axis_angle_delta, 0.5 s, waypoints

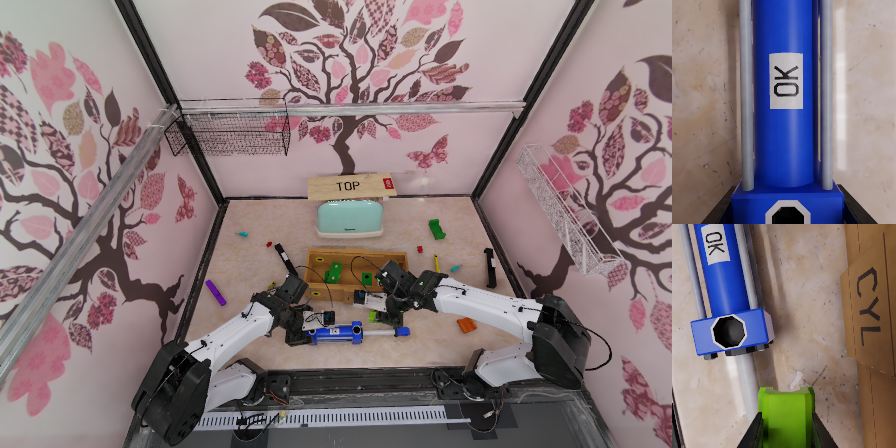R 173 -53 87, 6 38 -92, 98 -18 -2, 27. L 144 148 45, 0 -42 -91, -100 0 0, 54. Camera -128 71 888, 64 -1 -77, -2 -100 -1

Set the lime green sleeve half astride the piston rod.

right position: -2.0 0.6 -1.4; rotation: 0.61 -0.16 0.77 10.9; gripper: 1.6
left rotation: -0.57 0.55 -0.61 0.4; gripper: 4.3
